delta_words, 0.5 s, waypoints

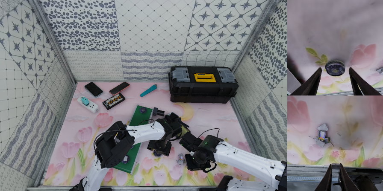R 242 826 231, 0 100 0, 100 0 7, 16. L 83 866 323, -2 100 -2, 94 1 -34, 63. Camera 887, 0 77 64, 100 0 0

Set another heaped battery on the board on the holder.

R left 67 up 3 away 37 tipaway 0 close 4 L left 82 up 67 away 21 tipright 1 open 1
